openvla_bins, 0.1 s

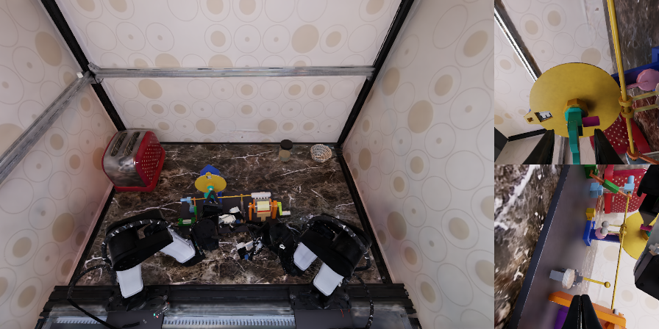R 7 235 865, -66 -30 69, -24 -78 -57, 0. L -136 125 842, -8 -77 63, -32 62 71, 39. Camera 885, 0 -64 -77

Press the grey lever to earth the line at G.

126 127 130 128 128 128 0 128 133 125 129 141 117 106
